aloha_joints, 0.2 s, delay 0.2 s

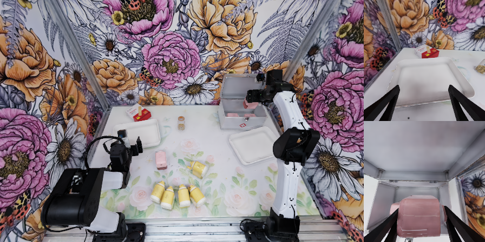R joints -7 138 142 -53 -5 -6, 608 -358 204, 66 2 -76, 2 -100 0, 77. L joints 0 90 19 55 -6 -1, 389 323 116, 95 11 -28, 11 -99 -1, 93. Camera -62 58 798, 65 -1 -76, -1 -100 0
[0.006, 1.574, 0.337, 0.956, -0.104, -0.020, 1.00, -0.114, 2.409, 2.472, -0.926, -0.091, -0.113, 0.83]

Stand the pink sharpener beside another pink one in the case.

[0.006, 1.574, 0.337, 0.956, -0.104, -0.020, 1.00, -0.128, 2.473, 2.599, -0.904, -0.073, -0.078, 0.64]
